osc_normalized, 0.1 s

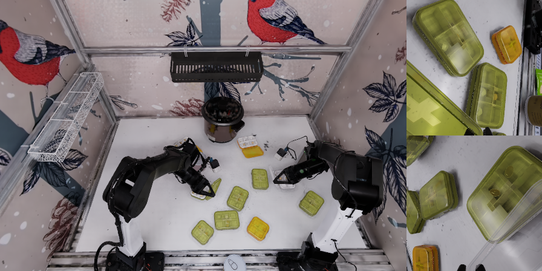R 289 -249 76, -6 76 -65, 52 -53 -67, 7. L 230 28 84, -36 -72 -60, -70 -21 68, 6. Camera -133 59 872, 65 0 -76, 0 -100 -1

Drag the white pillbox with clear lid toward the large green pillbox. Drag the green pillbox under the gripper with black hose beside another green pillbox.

[-0.049, 0.003, 0.006, 0.073, 0.000, -0.073, 0.96, 0.016, -0.030, 0.003, -0.054, 0.033, 0.005, 0.96]
